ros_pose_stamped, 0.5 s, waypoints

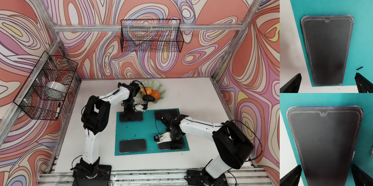R 184 -140 20, -3 -2 -100, 99 15 -3, 87. L 354 134 49, -2 1 -100, -99 -11 2, 91. Camera -130 32 888, 62 4 -78, 6 -100 -1
right_pose: {position: {x: 0.1845, y: -0.1402, z: 0.0196}, orientation: {x: -0.653, y: -0.757, z: 0.016, w: 0.004}}
right_gripper: {position: 0.0869}
left_pose: {position: {x: 0.3540, y: 0.1344, z: 0.0489}, orientation: {x: 0.743, y: -0.669, z: -0.009, w: 0.002}}
left_gripper: {position: 0.0907}

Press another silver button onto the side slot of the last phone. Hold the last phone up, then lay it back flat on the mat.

right_pose: {position: {x: 0.2335, y: -0.1085, z: 0.0488}, orientation: {x: -0.578, y: -0.816, z: 0.005, w: -0.002}}
right_gripper: {position: 0.0454}
left_pose: {position: {x: 0.3541, y: 0.1343, z: 0.0490}, orientation: {x: 0.743, y: -0.669, z: -0.009, w: 0.002}}
left_gripper: {position: 0.0917}
